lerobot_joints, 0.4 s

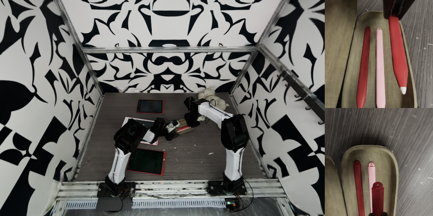R joints 24 118 93 -61 -1 94, 375 -139 66, 6 4 -100, -94 -34 -7, 8. L joints -34 124 55 38 31 16, 355 -50 13, 29 -83 -47, -94 -34 3, 54. Camera -121 71 887, 62 -2 -78, -2 -100 1
{"right_j1.pos": 24.0, "right_j2.pos": 117.7, "right_j3.pos": 92.9, "right_j4.pos": -61.3, "right_j5.pos": -0.6, "right_j6.pos": 94.0, "right_grip.pos": 9, "left_j1.pos": -33.9, "left_j2.pos": 124.1, "left_j3.pos": 55.4, "left_j4.pos": 37.7, "left_j5.pos": 31.0, "left_j6.pos": 15.8, "left_grip.pos": 60}

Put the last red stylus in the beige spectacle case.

{"right_j1.pos": 24.8, "right_j2.pos": 119.6, "right_j3.pos": 89.7, "right_j4.pos": -55.5, "right_j5.pos": 0.0, "right_j6.pos": 95.5, "right_grip.pos": 0, "left_j1.pos": -33.9, "left_j2.pos": 124.1, "left_j3.pos": 55.4, "left_j4.pos": 37.7, "left_j5.pos": 31.0, "left_j6.pos": 15.8, "left_grip.pos": 16}
